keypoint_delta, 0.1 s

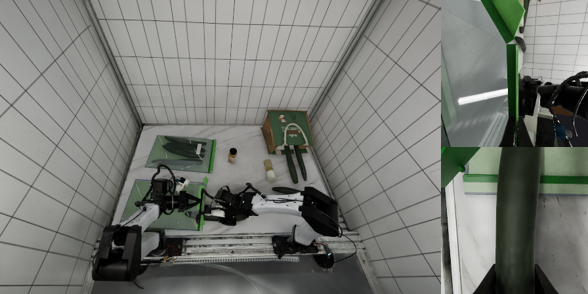R 31 882 255, -40 91 2, 3 -1 100, 35. L -75 809 304, 96 23 13, 24 -97 0, 1. Camera 909, 3 79 61, 100 -3 0

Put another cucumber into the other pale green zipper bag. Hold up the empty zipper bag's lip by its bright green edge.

R473506493427449504427450495 L500500500500504499502495499
